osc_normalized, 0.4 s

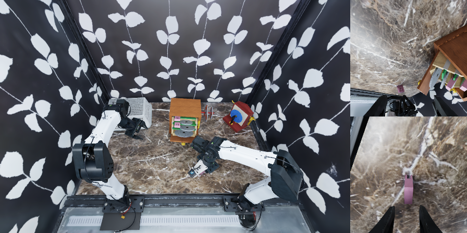R 159 -117 82, 0 0 -100, 83 55 0, 35. L 321 224 177, 11 -51 -85, 86 -38 34, 60. Camera -122 56 856, 64 -1 -77, -1 -100 1

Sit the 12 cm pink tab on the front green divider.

[-0.023, -0.024, -0.172, -0.011, 0.010, -0.002, 0.25, 0.000, 0.000, 0.000, 0.000, 0.000, 0.000, -0.26]
